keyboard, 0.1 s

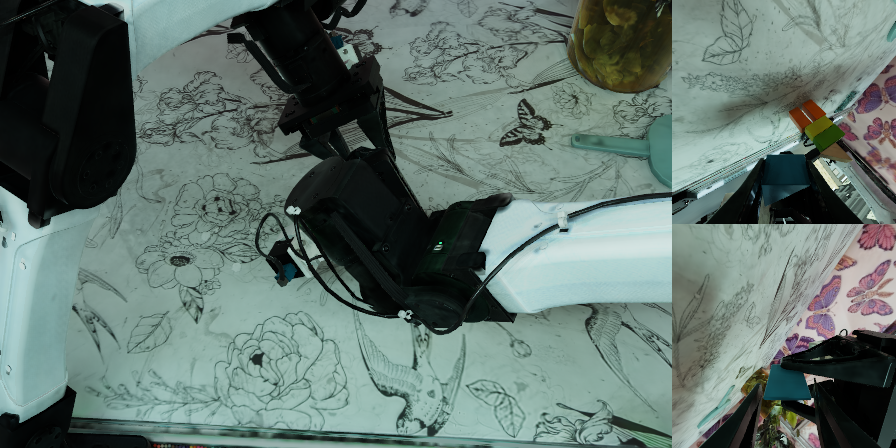R 35 559 408, -6 46 88, -51 -78 37, 50. L 35 562 429, 51 77 -38, 85 -52 7, 42. Camera 689, 0 85 53, 100 0 0

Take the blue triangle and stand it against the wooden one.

R> x4 L> x12
